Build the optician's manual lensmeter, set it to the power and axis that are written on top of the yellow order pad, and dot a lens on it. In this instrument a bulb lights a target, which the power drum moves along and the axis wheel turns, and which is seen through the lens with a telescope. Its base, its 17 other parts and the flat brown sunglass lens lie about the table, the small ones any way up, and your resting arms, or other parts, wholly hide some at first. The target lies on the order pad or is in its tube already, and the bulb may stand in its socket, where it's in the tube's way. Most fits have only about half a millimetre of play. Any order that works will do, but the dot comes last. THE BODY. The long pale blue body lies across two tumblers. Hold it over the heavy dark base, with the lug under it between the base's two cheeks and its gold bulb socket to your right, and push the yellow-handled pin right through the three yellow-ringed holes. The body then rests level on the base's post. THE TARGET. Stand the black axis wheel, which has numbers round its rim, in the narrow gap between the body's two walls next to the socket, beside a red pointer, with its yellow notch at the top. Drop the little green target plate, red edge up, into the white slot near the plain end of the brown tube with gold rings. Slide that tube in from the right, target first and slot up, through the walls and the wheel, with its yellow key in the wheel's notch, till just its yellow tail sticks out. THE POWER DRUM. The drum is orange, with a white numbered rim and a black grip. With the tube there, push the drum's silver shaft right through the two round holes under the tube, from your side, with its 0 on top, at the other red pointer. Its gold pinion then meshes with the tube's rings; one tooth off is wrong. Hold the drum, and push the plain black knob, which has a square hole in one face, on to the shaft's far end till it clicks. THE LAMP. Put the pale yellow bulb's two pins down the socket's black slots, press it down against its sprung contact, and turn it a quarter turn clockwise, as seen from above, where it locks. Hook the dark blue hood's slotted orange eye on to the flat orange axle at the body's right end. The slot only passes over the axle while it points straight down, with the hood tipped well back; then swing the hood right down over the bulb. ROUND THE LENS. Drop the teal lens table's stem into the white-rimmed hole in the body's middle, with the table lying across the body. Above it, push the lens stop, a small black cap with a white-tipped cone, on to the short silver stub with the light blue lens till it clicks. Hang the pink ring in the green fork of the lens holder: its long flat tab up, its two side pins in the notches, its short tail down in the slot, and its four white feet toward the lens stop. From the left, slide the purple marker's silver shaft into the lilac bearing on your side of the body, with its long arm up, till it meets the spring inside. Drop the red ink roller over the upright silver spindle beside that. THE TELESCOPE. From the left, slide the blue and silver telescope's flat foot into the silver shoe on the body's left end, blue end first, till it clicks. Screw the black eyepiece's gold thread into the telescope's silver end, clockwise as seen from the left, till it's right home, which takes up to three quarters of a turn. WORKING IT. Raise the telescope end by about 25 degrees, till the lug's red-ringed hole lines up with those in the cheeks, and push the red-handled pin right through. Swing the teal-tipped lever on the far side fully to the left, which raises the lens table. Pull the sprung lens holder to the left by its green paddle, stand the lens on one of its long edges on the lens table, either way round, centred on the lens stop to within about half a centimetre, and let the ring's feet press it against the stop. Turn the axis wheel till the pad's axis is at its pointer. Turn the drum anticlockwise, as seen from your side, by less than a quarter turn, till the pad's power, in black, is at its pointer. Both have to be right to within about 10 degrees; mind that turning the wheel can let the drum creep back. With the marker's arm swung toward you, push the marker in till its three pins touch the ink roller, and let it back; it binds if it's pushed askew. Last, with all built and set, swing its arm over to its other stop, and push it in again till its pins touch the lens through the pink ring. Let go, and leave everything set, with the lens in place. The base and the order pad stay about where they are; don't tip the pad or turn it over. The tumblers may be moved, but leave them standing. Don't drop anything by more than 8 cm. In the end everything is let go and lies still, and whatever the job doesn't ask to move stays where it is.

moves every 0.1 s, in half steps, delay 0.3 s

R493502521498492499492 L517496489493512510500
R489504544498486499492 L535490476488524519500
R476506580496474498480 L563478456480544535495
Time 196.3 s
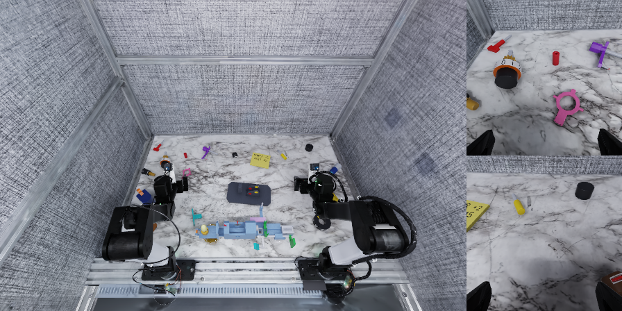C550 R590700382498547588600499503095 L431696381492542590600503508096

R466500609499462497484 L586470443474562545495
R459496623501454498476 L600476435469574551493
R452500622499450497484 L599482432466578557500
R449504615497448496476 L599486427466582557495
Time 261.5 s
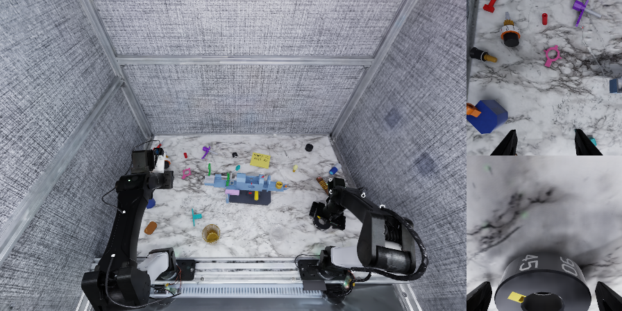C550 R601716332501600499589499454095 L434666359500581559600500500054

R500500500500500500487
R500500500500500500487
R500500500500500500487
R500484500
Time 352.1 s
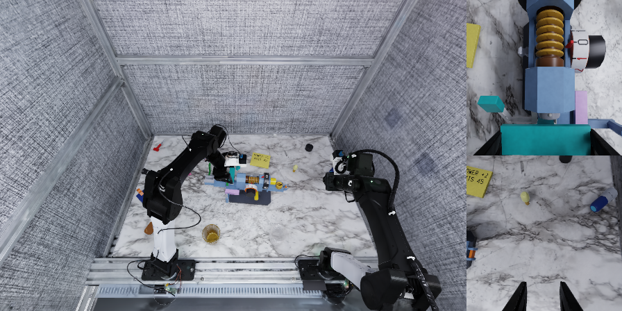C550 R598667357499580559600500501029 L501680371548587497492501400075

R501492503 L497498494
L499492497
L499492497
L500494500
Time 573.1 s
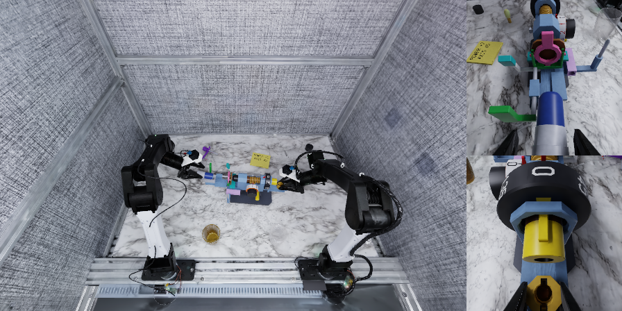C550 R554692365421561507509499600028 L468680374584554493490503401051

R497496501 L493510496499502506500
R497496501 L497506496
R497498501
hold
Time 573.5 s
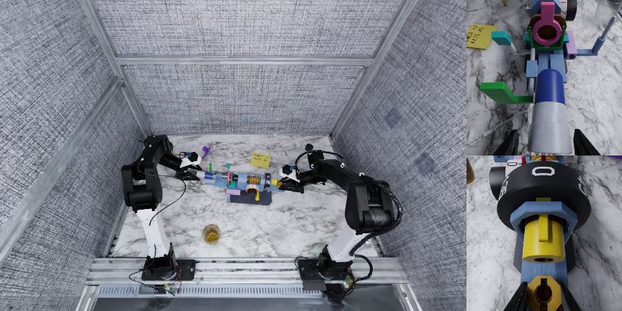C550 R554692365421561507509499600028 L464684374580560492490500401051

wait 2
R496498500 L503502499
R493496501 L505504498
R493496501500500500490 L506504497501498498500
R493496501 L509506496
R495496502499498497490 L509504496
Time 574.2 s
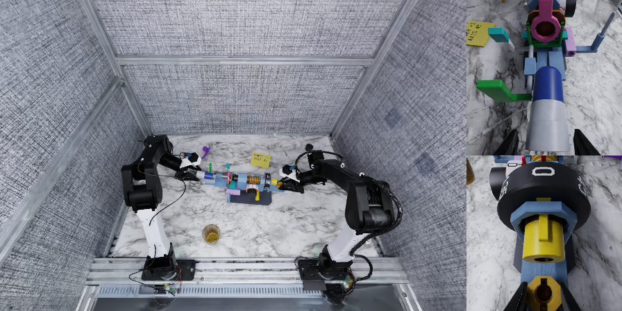C550 R554692365421560508509499600028 L464684374579561491489500401051

R493496501 L510496498505496498500
R493496501 L509492500505496498500
R495496502 L508488502507496499500
R495496502 L507480504509498500500
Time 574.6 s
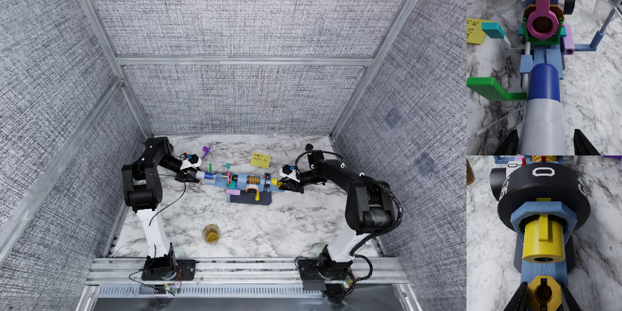C550 R554692365421560508509499600028 L464687373579561490490498401051

R493496501 L507478504507498499500
R493496501 L508476502507498499500
R495496502 L506476501507498499500
R495496502 L506480501507500499500
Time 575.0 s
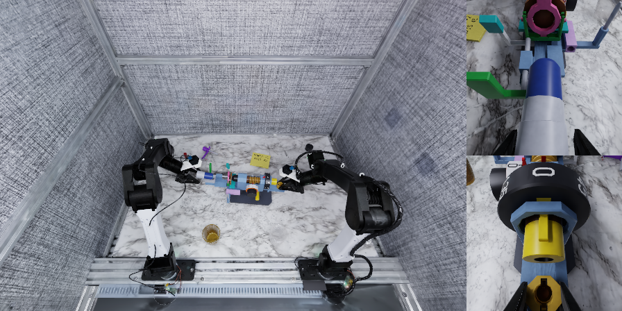C550 R554692365421560508509499600028 L464688373579561491491497400051

R495496502 L507488499
R493496501 L504498500
R493496501
R495494502
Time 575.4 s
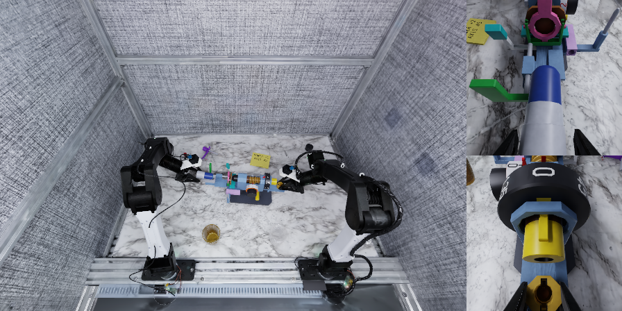C550 R554692365421560508509499600028 L464685373579562493491501400051

R495496502
R495496502
R495496502 L500500500499500497468
R495496502 L500502500499500497468
R493496501 L500502500498500499482
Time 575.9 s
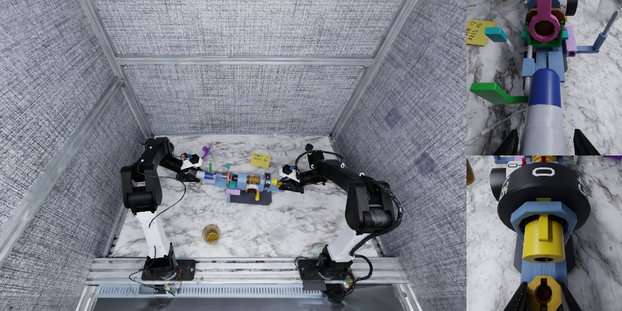C550 R554692365421560508509499600028 L465685373579561493491501400051

R495496502 L500502500498500499487
R495496502 L500502500498500499487
R493496501 L500502500498500499487
R495496502
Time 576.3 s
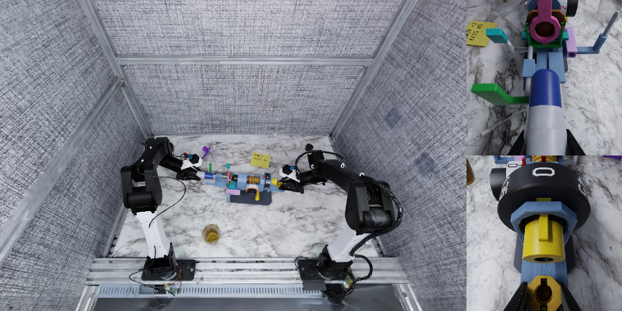C550 R554692365421560508509499600028 L465685373579561493491501400033

R495496502
R495496502
R495496502
R495496502
R495496502
R495496502
R495496502
R495496502
R495496502
R493496501
R495496502
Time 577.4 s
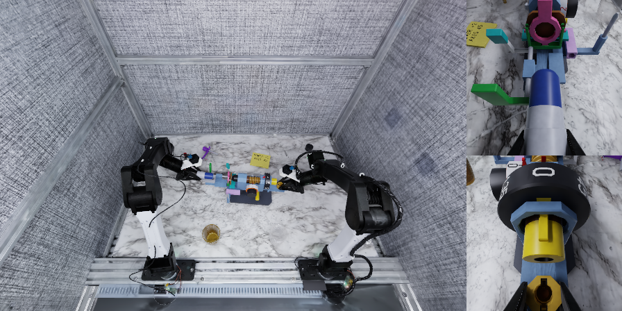C550 R554692365421560508509499600028 L465685373580560493491501400033

R495496502
R493496501 L500500500500500500490
R492496503 L503502499499500497490
R490496502 L507502499500500496490
R490496502 L510504498499500493490
R488496501 L514504498499500493490
R487496502 L520504497499500493490
R486496502 L522502496
R486496502 L527502496
R486498502 L530500495
R486498502 L533500493
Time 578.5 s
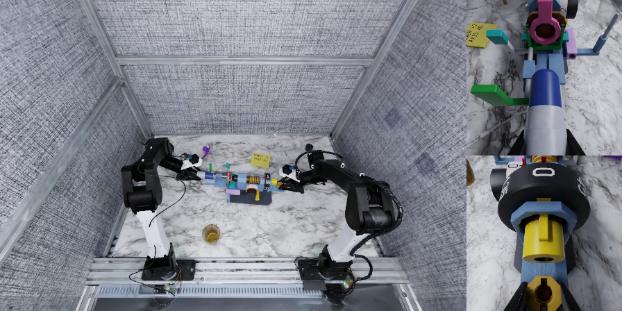C550 R554692365421560508509499600028 L465686373580559493491501400033

R486498502 L533498493
R487498502 L533498493
R487498502 L531498492
R486498502 L531498492
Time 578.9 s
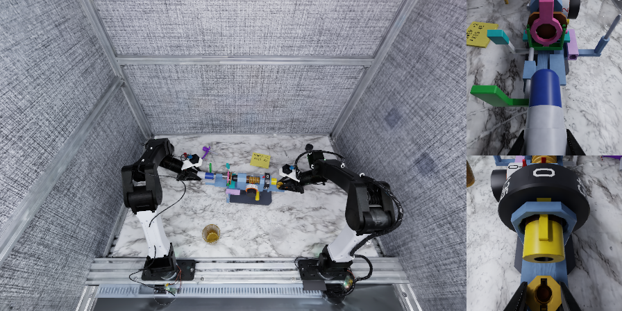C550 R554691365421560508510500600028 L466686373580559494492500400033

R486498502 L531498492
R487498502 L531498492
R487498502 L531498492
R487498502 L530498491
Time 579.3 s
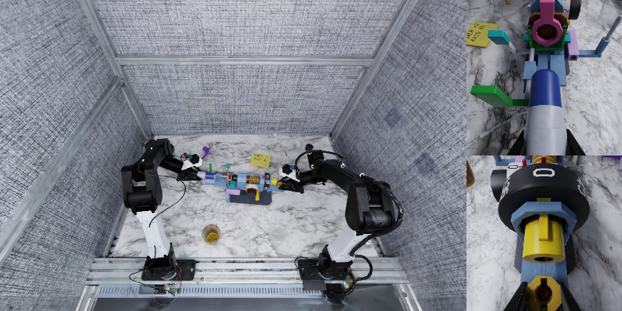C550 R554691365421560508510500600028 L466686373581559494493500400033

R486498502 L529498492
R486498502 L529498492
R487498502 L529498492
R487498502 L529498492
R486498502 L527498492
R486498502 L527498492
R487498502 L527498492
R487498502 L529498492
R487498502 L529498492
R486498502 L529498492502504496490
R486498502 L529498492500506496490
R487498502 L528498494501508494490
R487498502 L528498494502510492490
R487498502 L531498493500508491490
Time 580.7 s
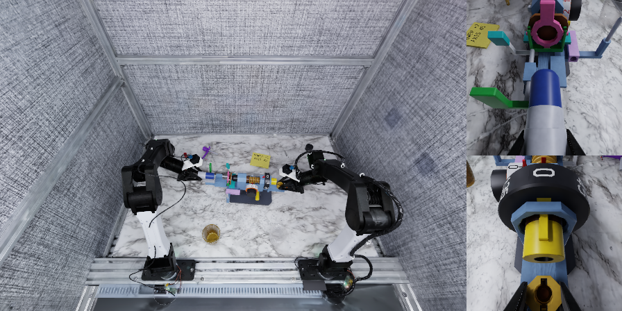C550 R554691365421560508510500600028 L466686373581558495493500400033

R486498502 L531500493501508489490
R487498502 L533500493499508488490
R486498502 L533500493500506487490
R487498502 L533500493500506487490
R487498502 L529500492499506488490
R487498502 L512498495499502493490
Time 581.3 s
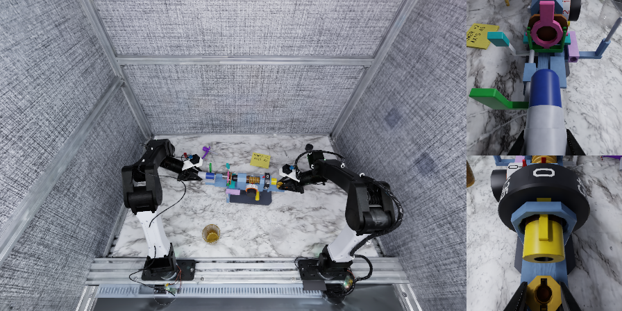C550 R554691365421560508510500600028 L467686373581558494493500400033

R488500501 L506498497499500493490
R488500501 L506498497499500493490
R488500501 L508498497499500493490
R488500501 L508498497498500495490
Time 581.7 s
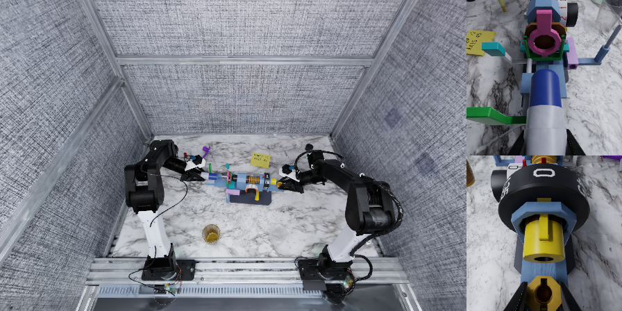C550 R554691365420560508509499600028 L470686373582556492490501401033

R488500501 L508496497
R488500501 L506496497
R488500501 L506496497
R488500501 L506496497
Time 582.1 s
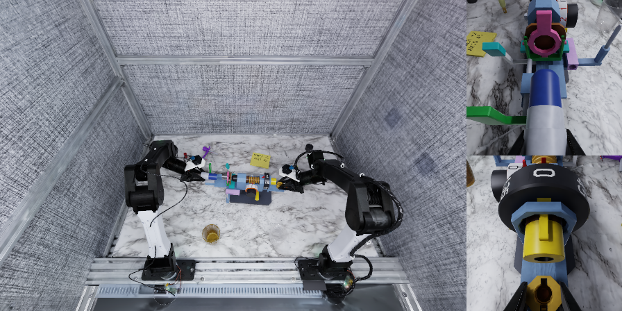C550 R554691365420560508509499600028 L470687373583555493490501400033

R488500501 L506496497
R487500502 L506496497
R488500501 L511496497
R488500501 L515496497
R488500501 L518496496
R488500501 L522498496497502496490
R488500501 L525498495498504495490
R488500501 L530498495499504493490
R488500501 L530498495499504493490
R488500501 L529498497499504493490
R488500501 L529496497499504493490
R488500501 L527498496498504495490
R488500501 L529498497498504495490
R488500501 L529498497498504495490
R488500501 L530498495498504495490
R488500501 L529498497499504493490
R488500501 L529498497499504493490
R488500501 L529498497498504495490
R488500501 L530498495498504495490
R488500501 L529498497499504493490
R488500501 L529498497499504493490
R487500502 L530498495499506493490
R486500502 L531498496498508490490
R486500502 L531498496498506490490
R486500502 L532498494499506493490
R486500502 L532498494500506496490
R485500503 L534496495499504497490
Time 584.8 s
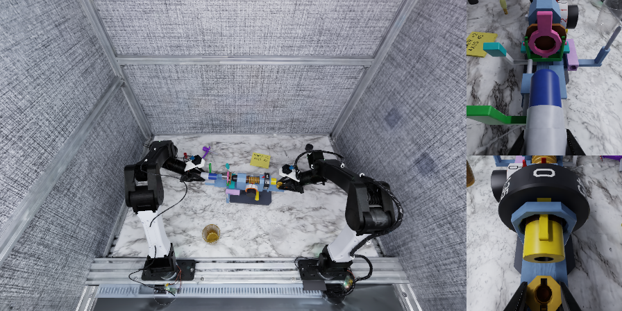C550 R554691365420560508509499600028 L470687373584554493491501400033

R485500503 L534496495500502500490
R485500503 L534496495
R485500503 L532496494
R485500503 L531496496500508496490
R485500503 L532498494500508496490
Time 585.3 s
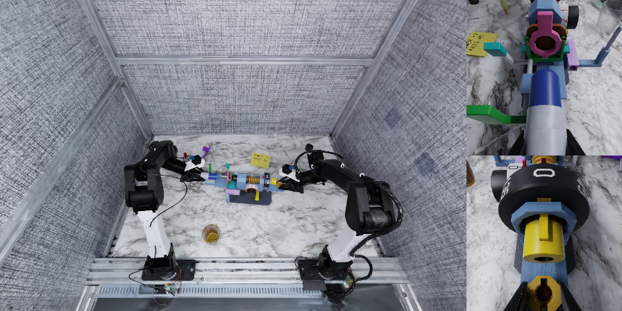C550 R554691365420560508509499600028 L470687373584554493492501400033

R485500503 L532498494500508496490
R485500503 L531496496499508497490
R485500503 L531496496499508497490
R485500503 L531496496499508497490
R485500503 L531496496499508497490
R485500503 L532496494499508497490
R485500503 L531496496499508497490
R485500503 L532496494499508497490
R485500503 L531496496499508497490
R485500503 L531496496499508497490
R485500503 L532496494499508497490
R485500503 L531498496499508497490
R487500502 L527498496499506497490
R491500504500500496490 L524498497499506497490
R492500503 L520498497500506500490
R494500503 L515498497
R494500503 L510498498
R496500503 L507498499
L503500499499504502490
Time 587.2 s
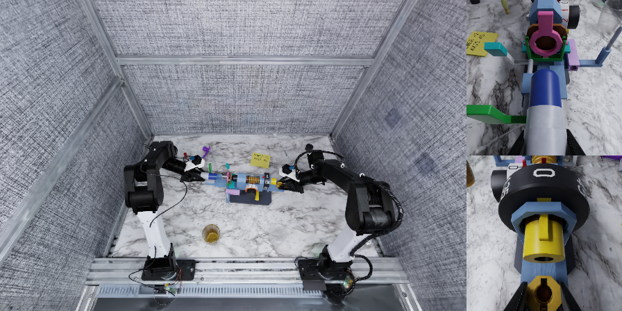C550 R554691365420560508509499600028 L470687373584554494492501400033

R498500504 L498500499
R501500503 L496500500500502504490
L491500500
L487500500499502506490
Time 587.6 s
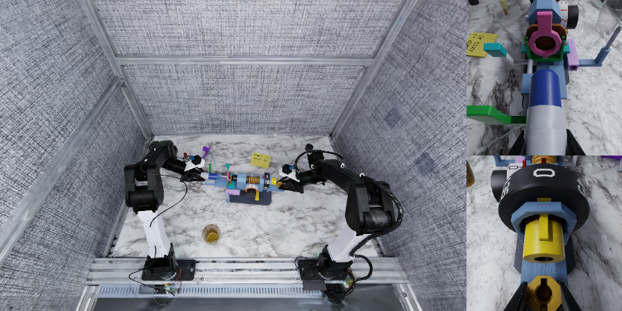C550 R554691365420560508509499600028 L470687373584554493491501400033

L484500501499502506490
L484500501501502507490
L484500501501500507490
L484500501501500507490
L484500501501500507490
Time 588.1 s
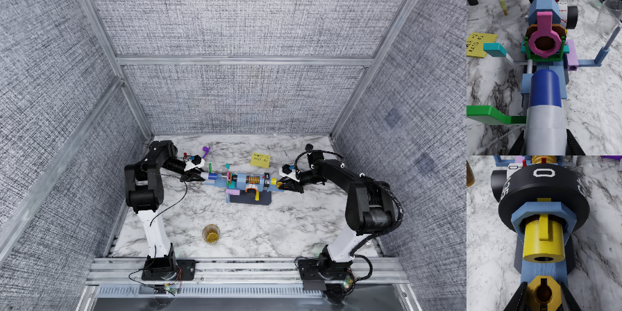C550 R554691365420560508509499600028 L470687373584554492490501400033

L484500501501500507490
L484500501501500507490
L484500501501500507490
L487500500501500507490
L488500501501500507490
L489500499501500507490
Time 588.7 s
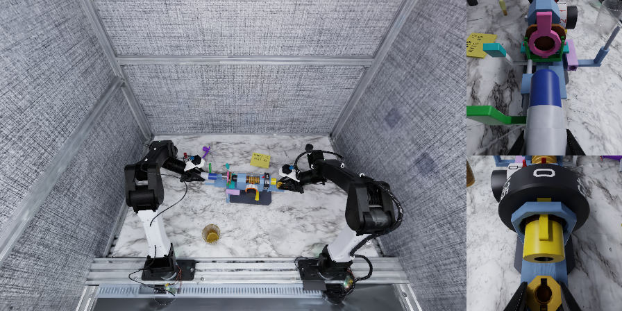C550 R554691365420560508509499600028 L470687373584554492490501401033

L491500500
L491502500
R504500502 L493502501
R505500503 L495500502
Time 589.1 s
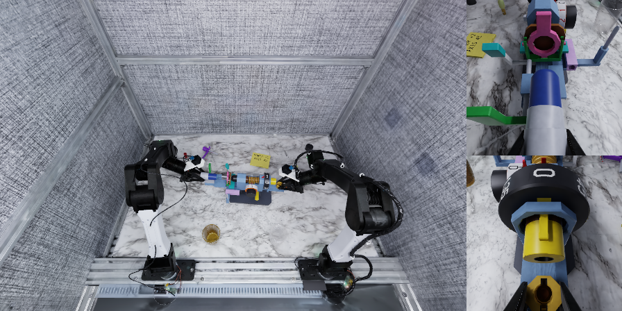C550 R553691365420560508509499600028 L469687373584554492490501401033

R506502501 L495500502
R506502501 L495500502
R506502501 L495500502
R506502501 L497500501
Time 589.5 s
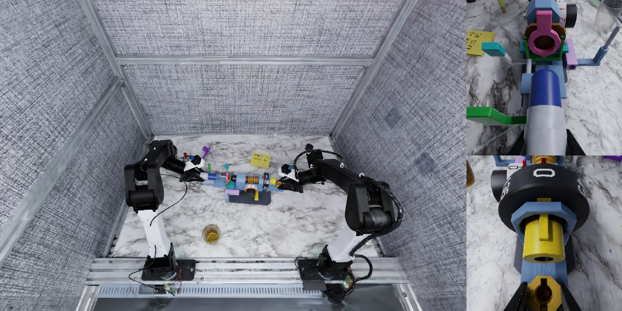C550 R553691365421560508509499600028 L469687373583555491490500401033

R506502501
R506502501
R506502501
R506502501
R504502500
R504502500
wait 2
L503500499
L506500497
R503502499501498498517 L506500497503500499515
R501502498501498498517 L505500498501500498515
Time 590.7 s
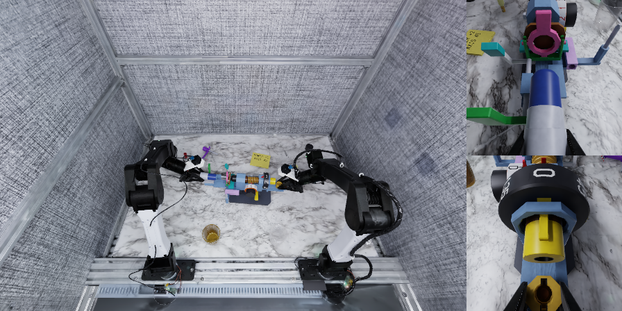C550 R553691365421561507509499600028 L469687373583555491490500401033

R502504496498500499513 L508500497500500496513
R503524481490502497500 L513504500496498491500
R505524482490502497500 L518504500495498488500
R504524484490502497500 L518502500495498488500
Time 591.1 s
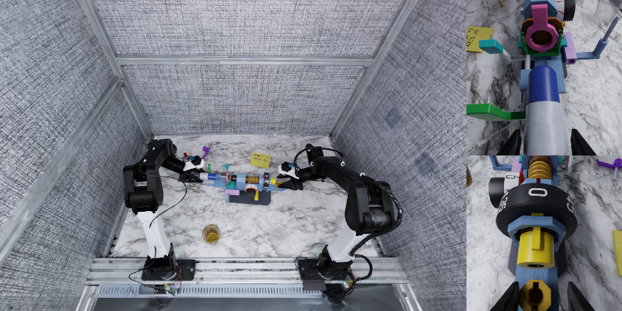C550 R553688367420560509507495600044 L468686372580559492488502401047

R504518488492502498500 L518502500495498488500
R504512493495502497500 L517502502495496488500
R502510496 L512502504497496489500
R503506499 L509502505497498492500
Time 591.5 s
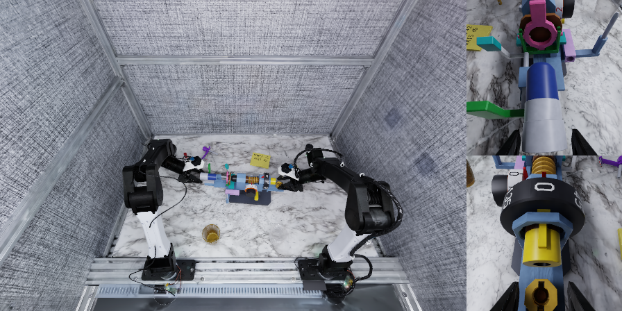C550 R553690366420560508507497600044 L467687372580560492488503401048

R503506499 L507502504
R502504501 L504504502
R502504501 L502504501
R502504501
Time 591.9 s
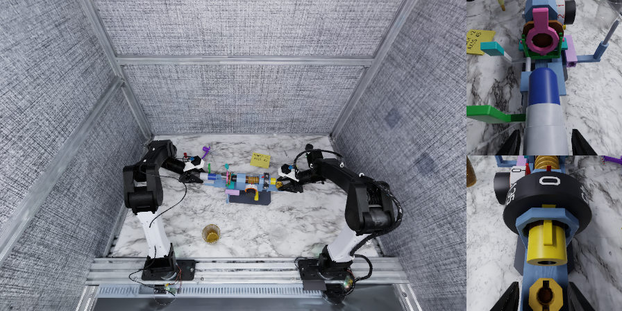C550 R553690365420560507507498600044 L469686372582557493490503401048

hold
hold
hold
hold
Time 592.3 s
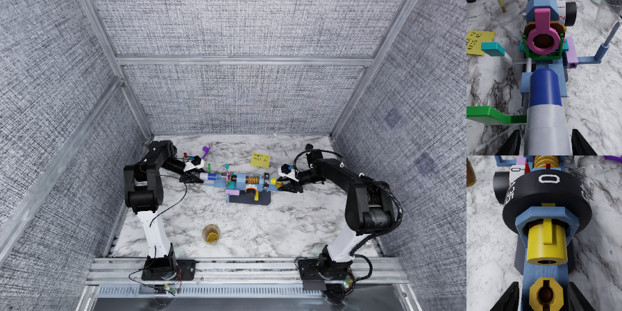C550 R553691365421561507508499600044 L469687372583556492490502401048

hold
R514488498 L500484500
R530474498 L500468500
R552456496 L500450500
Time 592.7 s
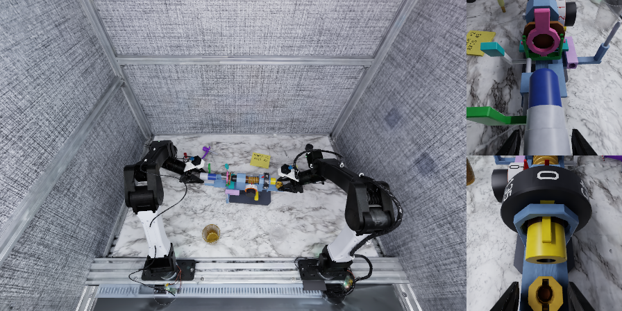C550 R553691365421561507508498600044 L469687372583556492490502401048

R565438496 L499438497
R545448492 L490440506492494507500
R521468486499494502500 L481446515489488512500
R500486482496492503500 L469470529484482521500
R495488488498494504500 L457498534479476527500
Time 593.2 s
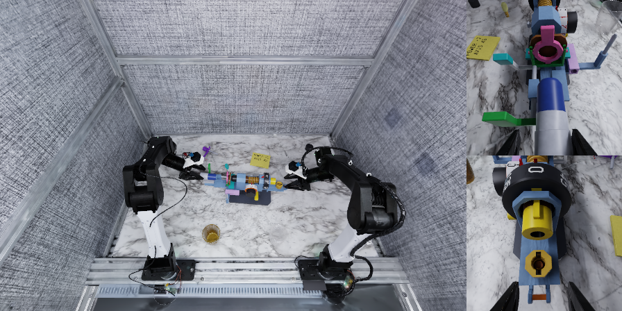C550 R562686367422562510511497599044 L469681374583556493490503401048

R497488494 L441526557474460536500
R496488498 L424540577471446543500
R496488500 L406548602475430548500
R497490501 L398554618480420551500
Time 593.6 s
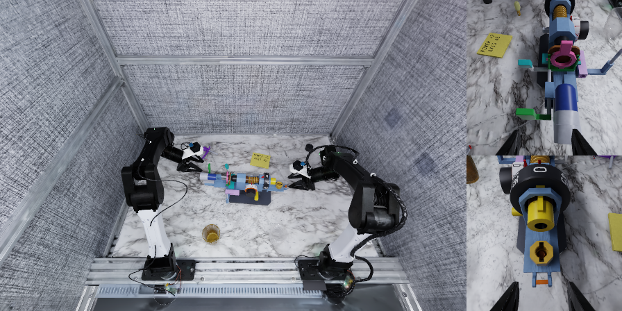C550 R564685365422562509510499599044 L467674380579561497498499400048

R497494501 L396566622484410548500
R496496500 L395570628489406546500
R497496501 L395576632498400539495
R497498501 L391580635504398536495
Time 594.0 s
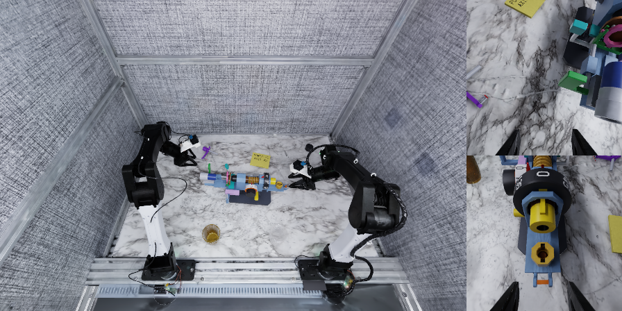C550 R564684365422562508509498600044 L457681392565575509529487405048

L391582635513394527494
L390582637518392521500
L411552605520418517500
L434518578522446514500
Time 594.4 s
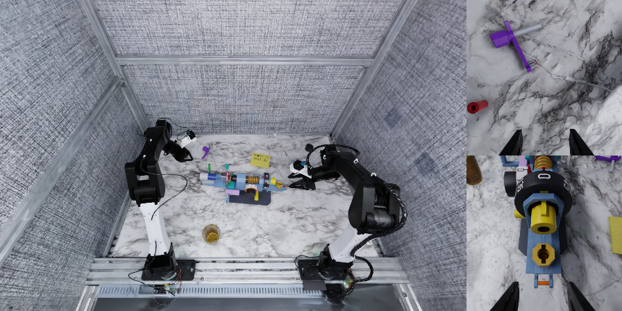C550 R564683365421561508509498600044 L446693408543586527568488428043

L453488552520470513500
L462478539519482512500
L466480530515486510500
L471482525515490510500
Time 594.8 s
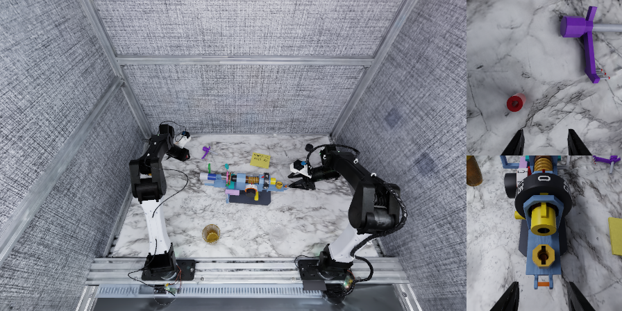C550 R563683365421561508509498600044 L438705419527588540589493455041

L475484521513492509500
L481484515510496507500
L490482511507498504500
L496482507
